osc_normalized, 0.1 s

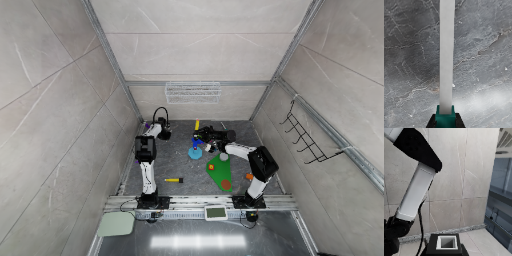R 293 35 368, -13 95 29, -4 -30 95, 27. L 475 278 55, 20 -11 -97, -21 -98 7, 16. Camera -122 65 910, 65 -1 -76, -1 -100 0

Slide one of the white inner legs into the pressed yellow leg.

[-0.002, -0.026, 0.000, 0.005, -0.045, -0.052, 1.00, -0.060, -0.038, 0.045, -0.058, -0.019, 0.002, 1.00]
